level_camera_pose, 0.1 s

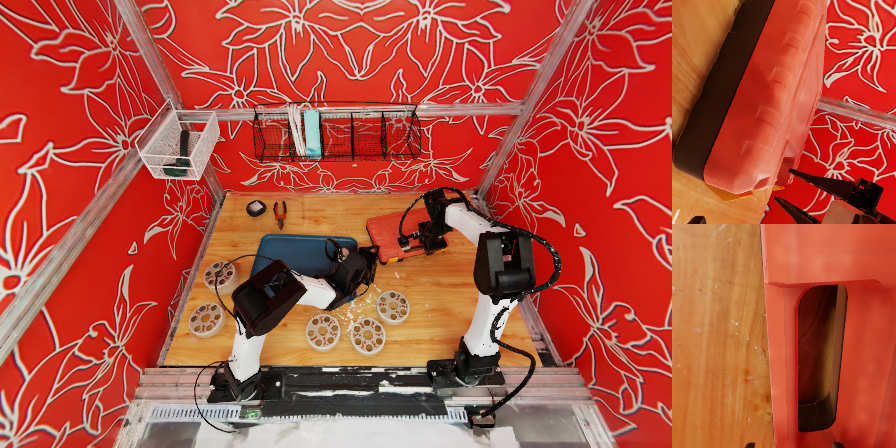R 296 796 548, -4 99 16, -21 -16 96, 34. L 114 774 493, 56 33 76, 7 -93 35, 69. Camera 865, -2 77 64, 100 2 0
R574699387496599516479484596034 L528694373556533576507407535069

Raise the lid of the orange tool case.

R574698387496599516479483596034 L529685374558525578500405530070
